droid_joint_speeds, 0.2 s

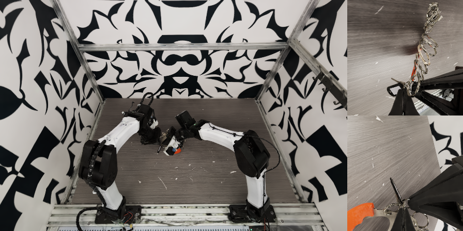R joints 42 116 86 -24 -37 -105, 312 102 121, -4 76 -65, 38 61 69, 1. L joints -16 99 76 -55 24 -18, 313 133 124, 2 -44 -90, -2 -90 44, 3. Camera -128 61 899, 63 -1 -78, -1 -100 1

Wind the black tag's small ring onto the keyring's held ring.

[0.01, 0.00, -0.01, -0.01, 0.06, 0.03, 1.00, -0.01, 0.00, 0.00, 0.00, 0.00, -0.01, 1.00]
